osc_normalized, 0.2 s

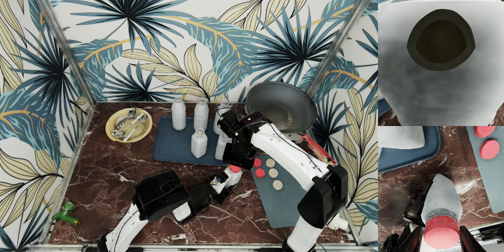R 274 -123 167, -1 0 -100, -31 -95 1, 48. L 273 -122 49, 60 -79 -13, -80 -61 -1, 48. Camera -97 51 884, 61 -1 -79, 0 -100 1

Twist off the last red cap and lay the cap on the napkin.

[0.000, 0.000, 0.000, 0.003, -0.003, 0.002, 0.91, 0.000, 0.000, 0.000, 0.000, 0.000, 0.000, 0.91]
